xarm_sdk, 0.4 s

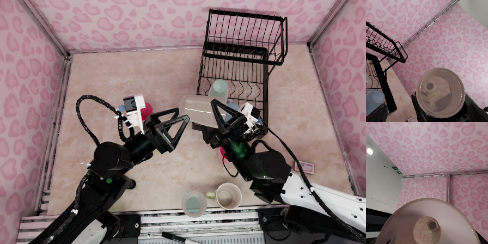R 265 -20 352, 79 54 28, 13 29 -95, 76. L 254 55 348, 55 -81 19, -58 -22 78, 90. Camera 27 52 860, 38 -1 -93, -4 -100 -1
right.set_servo_cartesian([265.0, -19.8, 352.5, -73.6, 9.2, -53.0])
right.set_gripper_position(710)
left.set_servo_cartesian([254.0, 54.6, 347.5, 76.6, -36.2, 42.4])
left.set_gripper_position(847)

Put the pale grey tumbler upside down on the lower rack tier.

right.set_servo_cartesian([265.6, -18.9, 350.6, -73.8, 9.0, -52.7])
right.set_gripper_position(326)
left.set_servo_cartesian([262.5, 41.7, 367.9, 73.4, -36.4, 44.6])
left.set_gripper_position(846)
